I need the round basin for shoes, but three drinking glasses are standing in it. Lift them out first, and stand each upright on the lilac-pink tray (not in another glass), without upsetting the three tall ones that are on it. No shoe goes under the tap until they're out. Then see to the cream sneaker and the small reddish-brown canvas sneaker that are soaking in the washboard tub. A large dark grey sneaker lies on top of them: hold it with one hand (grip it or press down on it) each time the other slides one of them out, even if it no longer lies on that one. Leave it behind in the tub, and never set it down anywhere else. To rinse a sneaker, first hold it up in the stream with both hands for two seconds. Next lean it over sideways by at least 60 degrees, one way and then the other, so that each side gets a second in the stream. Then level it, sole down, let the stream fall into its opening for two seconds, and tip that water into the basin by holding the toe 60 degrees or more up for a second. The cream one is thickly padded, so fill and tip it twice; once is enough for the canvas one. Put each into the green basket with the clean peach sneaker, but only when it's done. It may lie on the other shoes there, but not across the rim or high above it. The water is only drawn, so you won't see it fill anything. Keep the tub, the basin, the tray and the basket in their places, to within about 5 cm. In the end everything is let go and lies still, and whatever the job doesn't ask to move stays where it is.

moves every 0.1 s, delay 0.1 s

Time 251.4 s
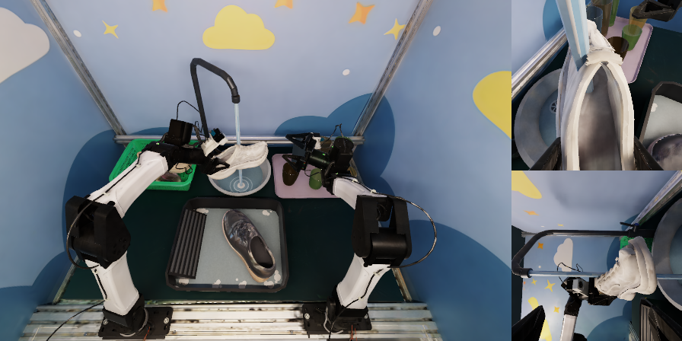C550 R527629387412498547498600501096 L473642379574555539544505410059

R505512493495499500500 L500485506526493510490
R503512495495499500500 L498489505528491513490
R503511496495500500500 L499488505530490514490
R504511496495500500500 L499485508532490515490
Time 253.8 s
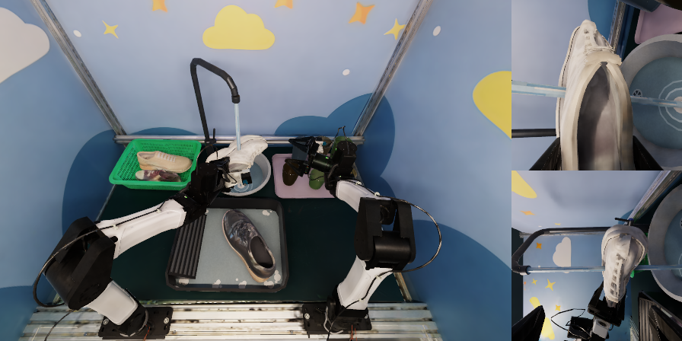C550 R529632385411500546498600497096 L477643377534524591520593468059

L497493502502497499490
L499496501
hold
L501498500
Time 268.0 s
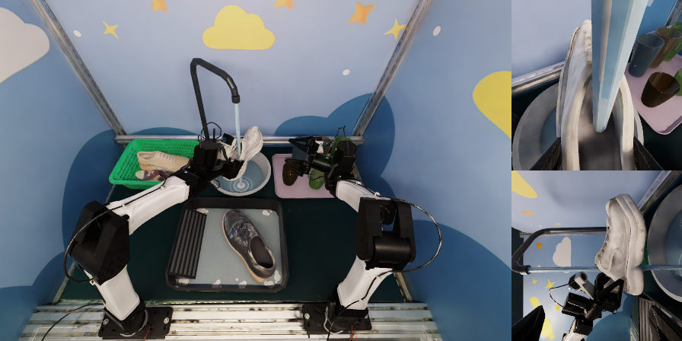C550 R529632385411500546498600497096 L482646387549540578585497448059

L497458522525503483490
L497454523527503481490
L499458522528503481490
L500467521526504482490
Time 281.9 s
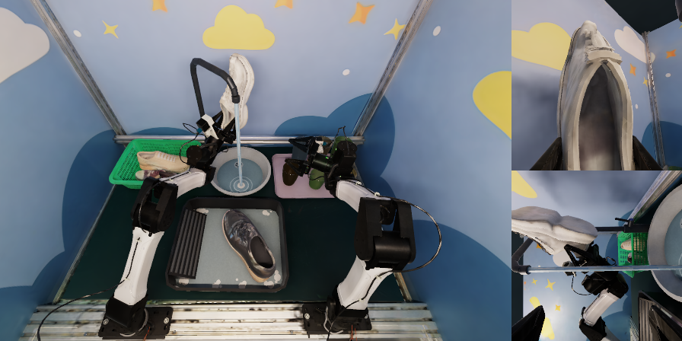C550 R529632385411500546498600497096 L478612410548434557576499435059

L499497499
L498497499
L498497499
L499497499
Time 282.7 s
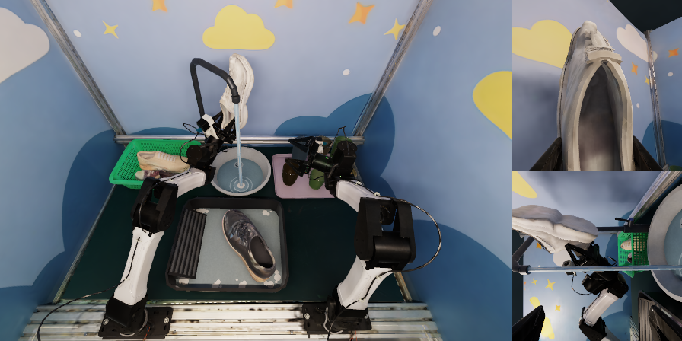C550 R529632385411500546498600497096 L478612411547434558576498435059

L500497498
L500497498
L498503492497500501490
L495509486494499503490
L491515475490497505490
L488509465490496505490
L486499459492495504490
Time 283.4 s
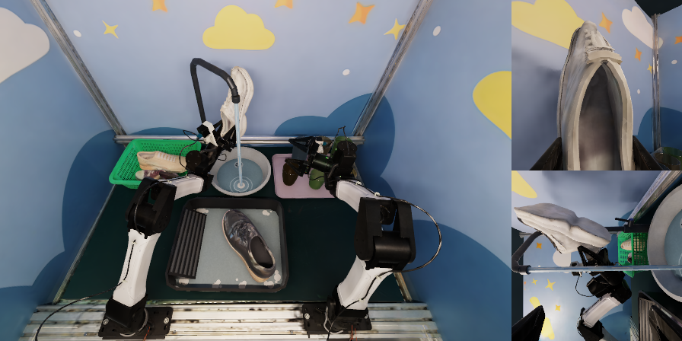C550 R529632385411500546498600497096 L476624407550447569578492438059

L483490455495494503490
L482490454497493503490
L484495453496493503490
L490496464498495503490
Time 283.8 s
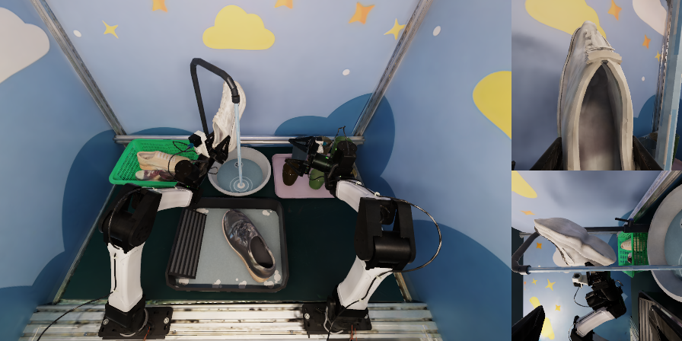C550 R529632385411500546498600497096 L469626394546457578583488445059

L489497465498494502490
L485498464498493501490
L480501458497491501490
L486495467499493501490
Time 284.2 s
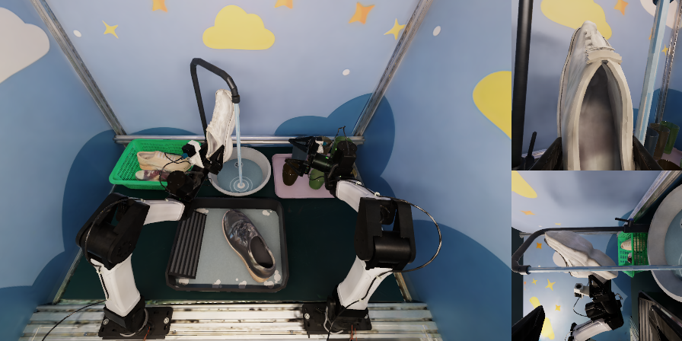C550 R529632385411500546498600497096 L464629384540464584587486452059

L483491468501492499490
L479490467501490498490
L475495464500488497490
L470493466500485495490
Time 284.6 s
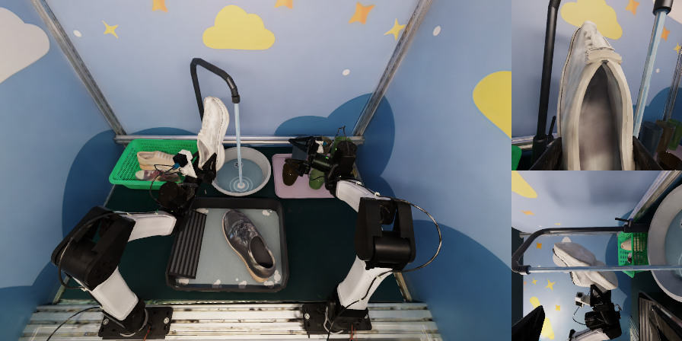C550 R529632385411500546498600497096 L457629375531467589591483462059

L465491470500482494490
L472492477501486495490
L470496484499484495490
L469503489497482495490
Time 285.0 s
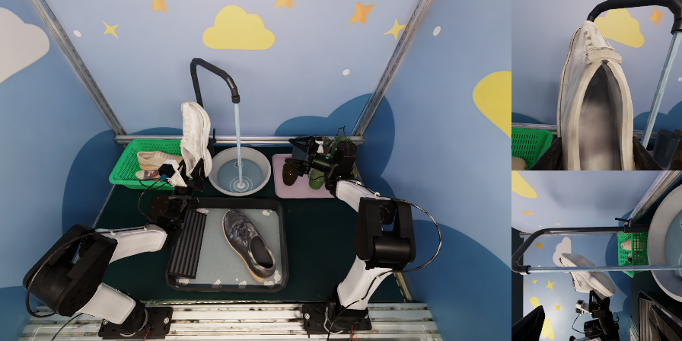C550 R529632385411500546498600497096 L447627368512467593595477480059

L467509493494480494490
L466511498493478493490
L467512504493477492490
L468513508493478490490
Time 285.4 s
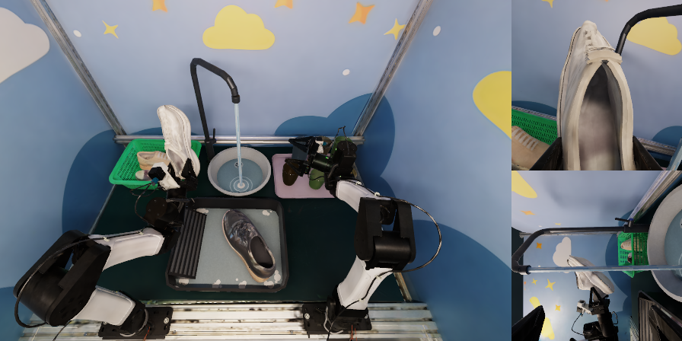C550 R529632385411500546498600497096 L437629367490471595596471501059

L472512514494478489490
L475512520495479488490
L477517525494479488490
L477521526493479488490
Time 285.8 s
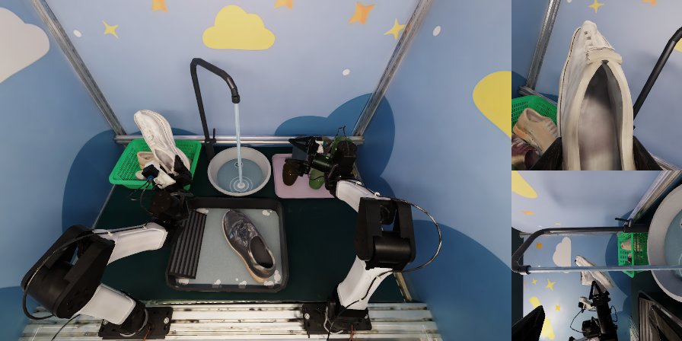C550 R529632385411500546498600497096 L427630371461478589586458528059

L477523528492479488490
L478525529492480487490
L481527530492481487490
L482531530492481487490
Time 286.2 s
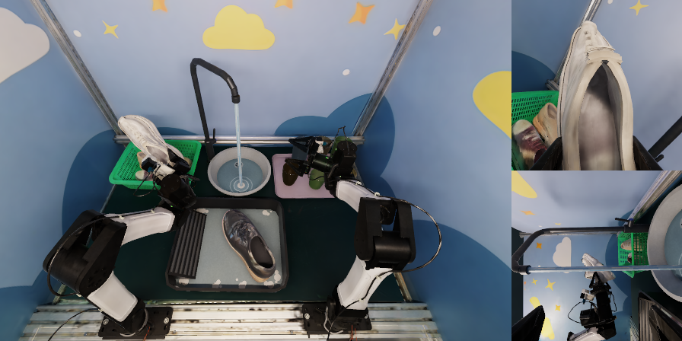C550 R529632385411500546498600497096 L419632378440487579572448546059

L484535531491481486490
L485538530491482485490
L487538528491484486490
L488540524490485487490
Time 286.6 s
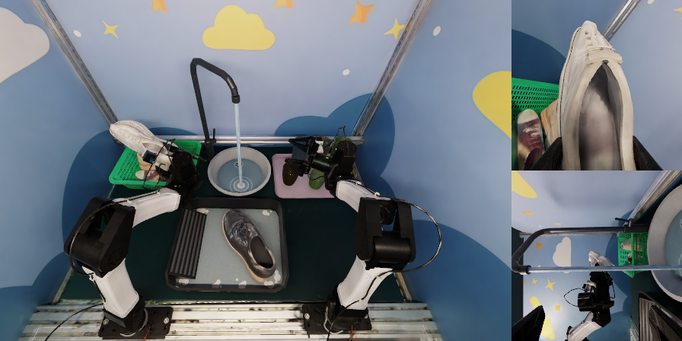C550 R529632385411500546498600497096 L414635388424498565551437558059

L489542519489486489490
L490542514488487491490
L491539505488490495490
L491536500488490497490
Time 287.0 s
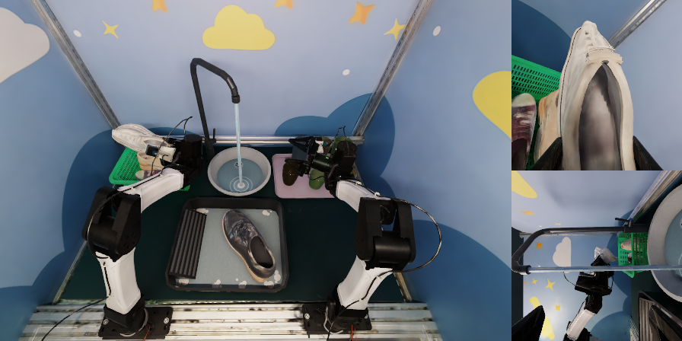C550 R529632385411500546498600497096 L411640398417512555532429563059

L490531498488490498490
L490526499490490498490
L490523497490491499490
L490523495489491501490
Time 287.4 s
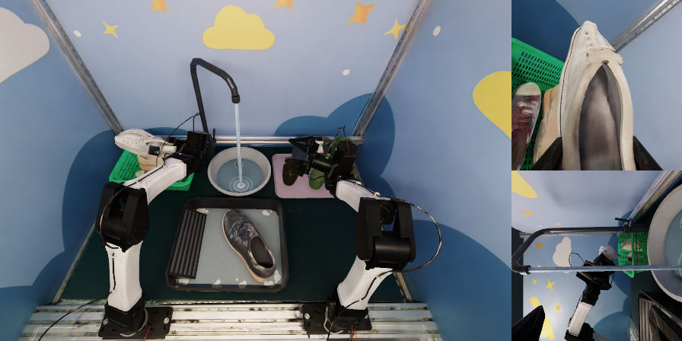C550 R529632385411500546498600497096 L410644400415518550523428565059

L490524495488492501490
L491524496488492501490
L491523493488494502490
L492520490488495504490
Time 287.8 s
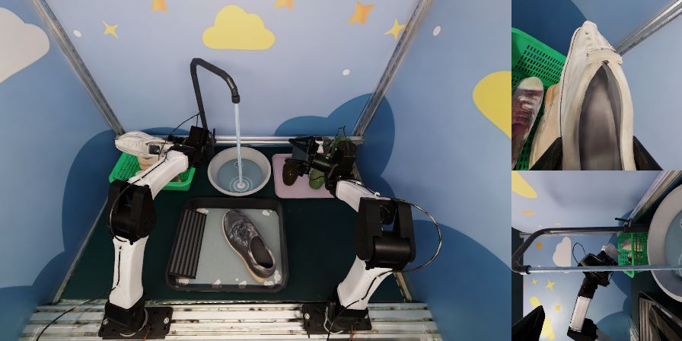C550 R529632385411500546498600497096 L409646403414524545514426566059

L493518488488496506490
L494514489489497507490
L494512491490497507490
L494512491490497507490
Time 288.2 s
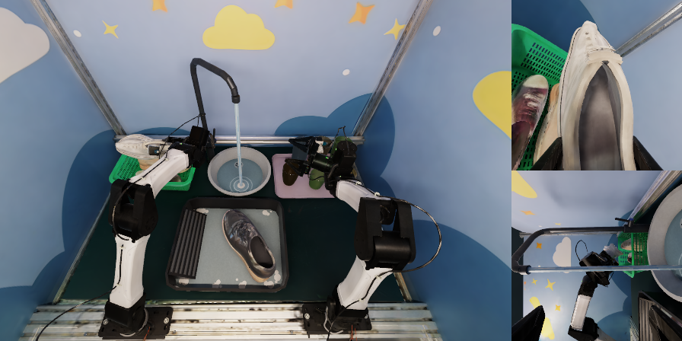C550 R529632385411500546498600497096 L408647402414526544513427567059

L494511491490497507490
L495508492492497507490
L495501493495498506490
L496494495498498504490
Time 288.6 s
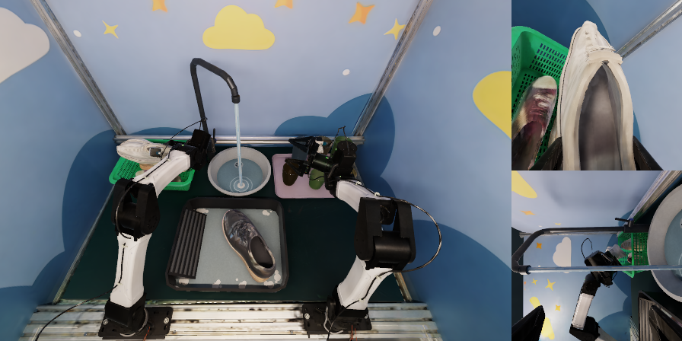C550 R529632385411500546498600497096 L408652401413527541514434573059

L497492496500498503490
L497494497
L499495498
L500497500
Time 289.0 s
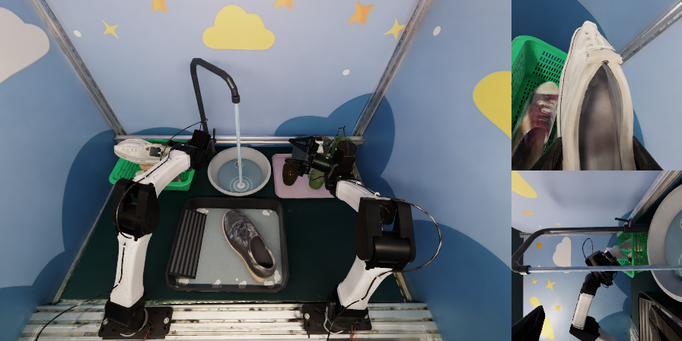C550 R529632385411500546498600497096 L407651400412525540515435574059

L500498500
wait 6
L501503501
L501506502
L501515504500499497490
L501522504500499496490
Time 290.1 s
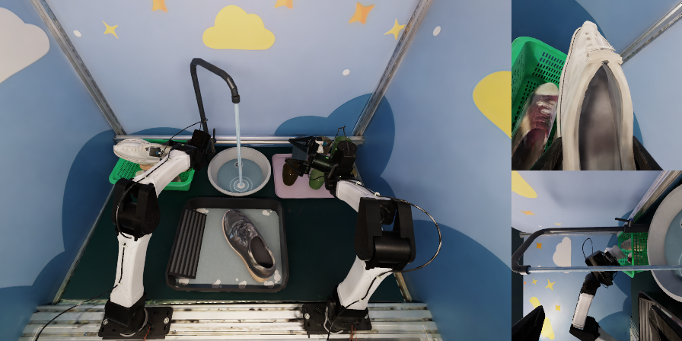C550 R529632385411500546498600497096 L407651400411524540515433573059

L501524505499499497490
L501531504496499497490
L502532504495499497490
L502530504495500497490
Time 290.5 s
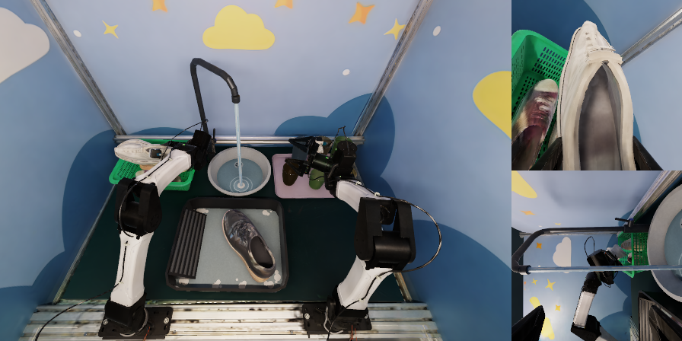C550 R529632385411500546498600497096 L407653401411525538512431572059

L502528502495500497490
L501526502495501496490
L502527502495501496490
L502528503495501496490
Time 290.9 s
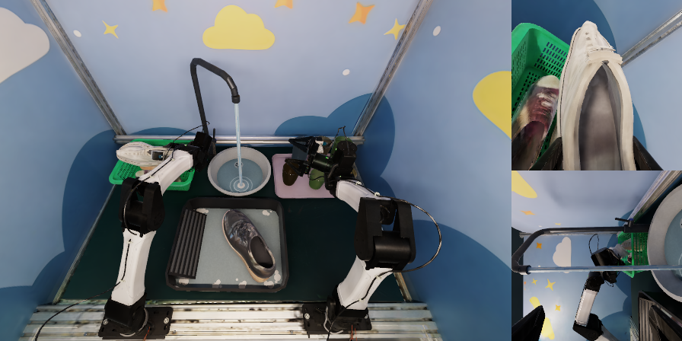C550 R529632385411500546498600497096 L407656402411526537510431571059

L502528503494501496490
L503526502494501497490
L503523501494501497490
L503520501494502497490
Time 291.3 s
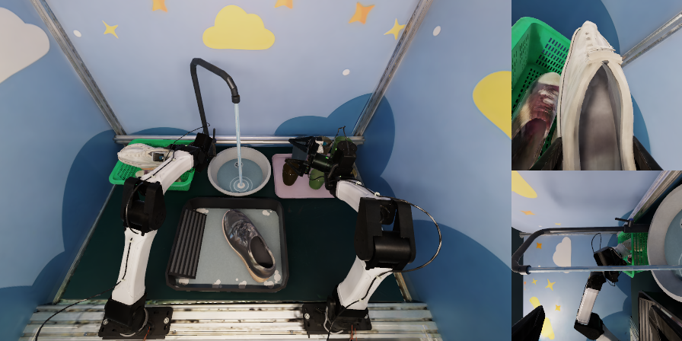C550 R529632385411500546498600497096 L407658402411526536508431572059

L503519501495502497490
L503519501495502497490
L503519501495502498490
L502517501495502498490
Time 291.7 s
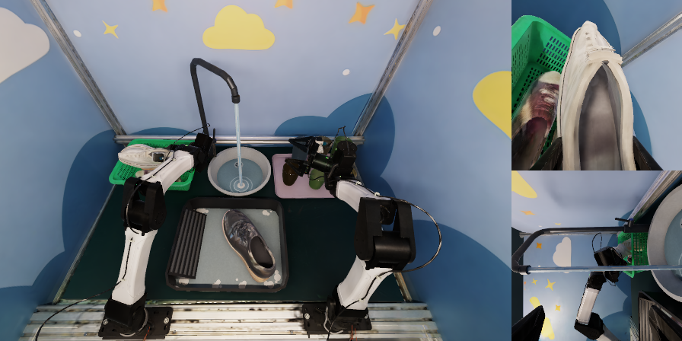C550 R529632385411500546498600497096 L407659402411528537508431572059

L501515500495501499490
L501511499496501499490
L500506499
L500501498
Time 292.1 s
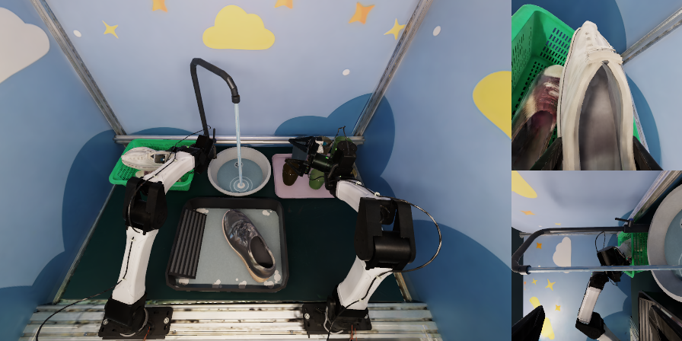C550 R529632385411500546498600497096 L407663403412530537507433574059

L500501498
L500501498
L500501498
L499501498
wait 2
L500501499499500501532
L500501499499500500532
L500501499500500500527
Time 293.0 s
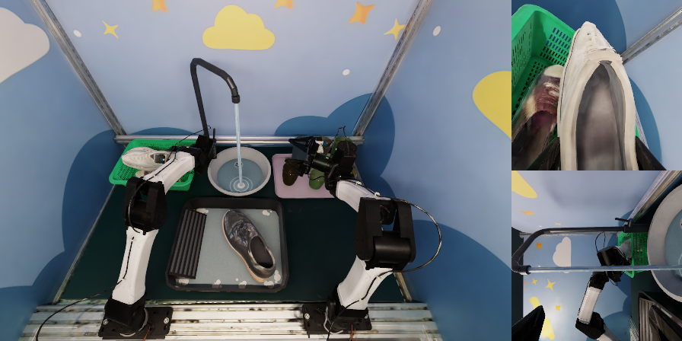C550 R529632385411500546498600497096 L407663403412530536508433574075

hold
L501502501
hold
hold
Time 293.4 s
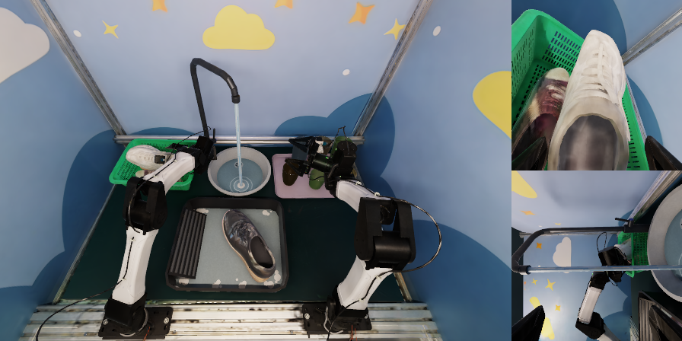C550 R529632385411500546498600497096 L407663402411529536508434575089

L503496498
L505492494
L509483485500503497505
L512473477500505496505
L515464471499508496500
L520459472499511495500
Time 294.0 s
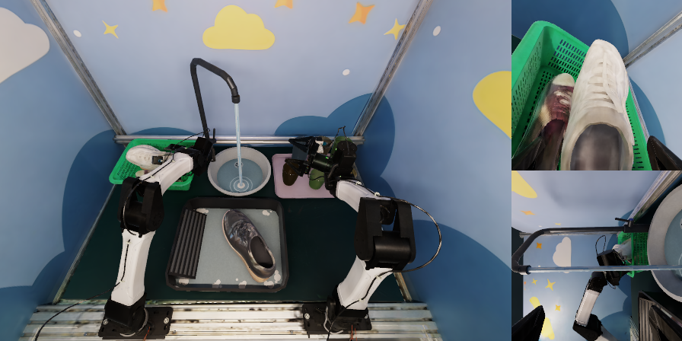C550 R529632385411500546498600497096 L407658396412530537510436576093

L520463472496515496500
L519468473494517497500
L516478480494516498500
L515483489495515498500
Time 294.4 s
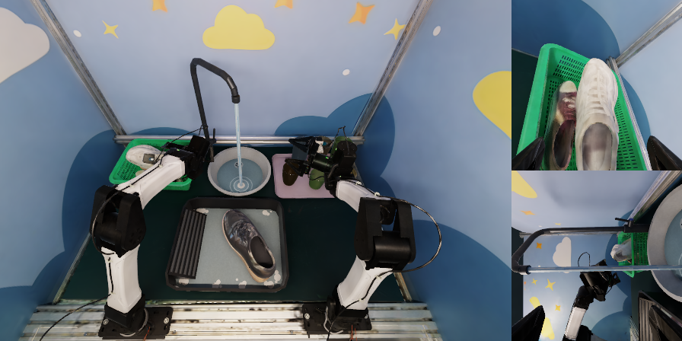C550 R529632385411500546498600497096 L410647386417533545518439577093

L513493498497511498500
L512500503497507498500
L511503505499505497500
L510503505500504497500
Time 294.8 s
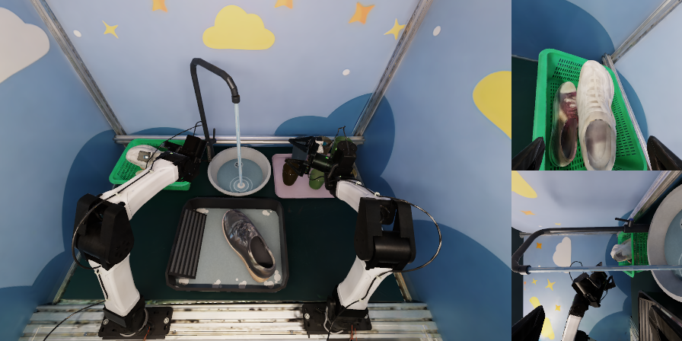C550 R529632385411500546498600497096 L411643383420534550524442578093

L510503505500504497500
L509502504500503497500
L508502504500503497500
L505501503
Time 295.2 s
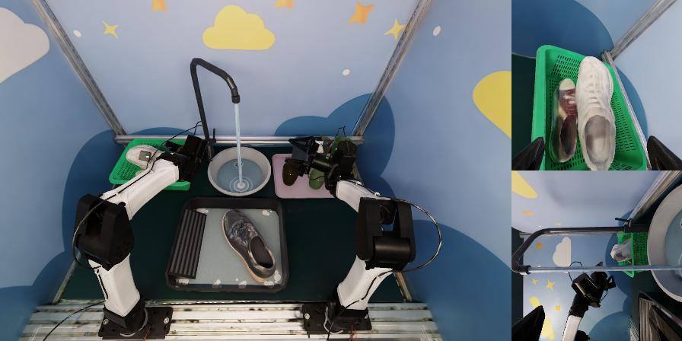C550 R529632385411500546498600497096 L413643384422536551525443578093

L503500502
L501499502
hold
hold
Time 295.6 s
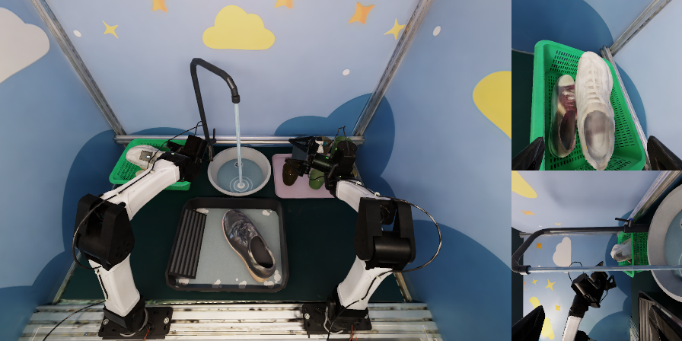C550 R529632385411500546498600497096 L414644384423537552525442578093

hold
hold
hold
hold
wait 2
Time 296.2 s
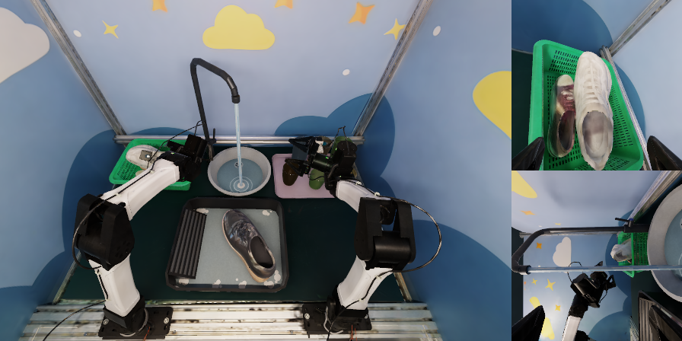C550 R529632385411500546498600497096 L414643384423537552525442577093

hold
hold
hold
hold
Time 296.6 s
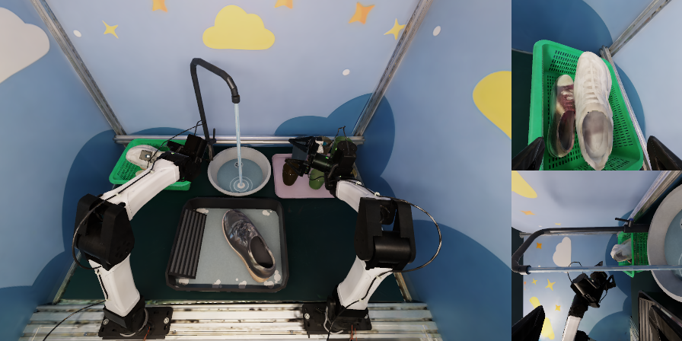C550 R529632385411500546498600497096 L414643384423537552525442577093

hold
hold
hold
hold
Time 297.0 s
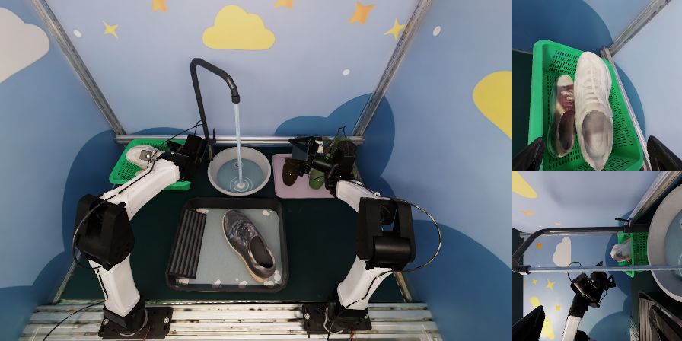C550 R529632385411500546498600497096 L414643384423537552525442577093

hold
hold
hold
hold
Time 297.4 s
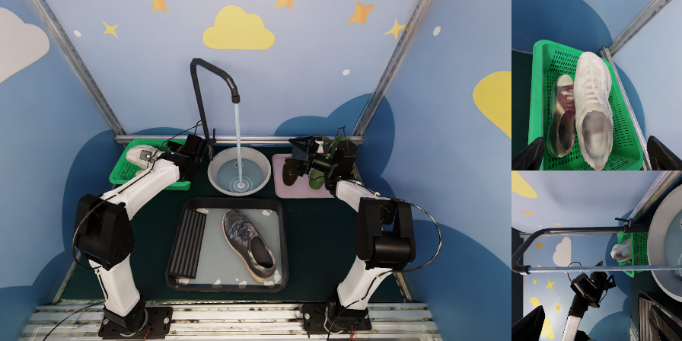C550 R529632385411500546498600497096 L414643384423537552525442577093

done
